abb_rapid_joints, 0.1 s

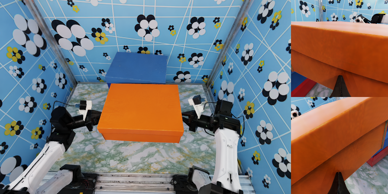R joints -19 60 61 -65 -71 -43, 233 -218 308, 45 84 -29, 78 -53 -34, 0. L joints -3 51 31 21 68 -5, 235 134 306, 32 -95 0, -94 -31 9, 0. Camera -120 -68 873, 64 2 -77, 2 -100 -1
T_ROB_R: MoveAbsJ [-19.5,60.2,61.5,-65.5,-71.2,-42.5], vmax, fine, tool0;
T_ROB_R: g_MoveTo 0.0;
T_ROB_L: MoveAbsJ [-3.2,51.4,31.0,21.1,68.2,-5.4], vmax, fine, tool0;
T_ROB_L: g_MoveTo 0.0;

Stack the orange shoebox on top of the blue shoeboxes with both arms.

T_ROB_R: MoveAbsJ [-14.2,59.3,69.8,-68.1,-77.9,-33.2], vmax, fine, tool0;
T_ROB_L: MoveAbsJ [-2.7,51.1,38.6,16.7,75.8,-11.0], vmax, fine, tool0;
T_ROB_L: g_MoveTo 0.3;
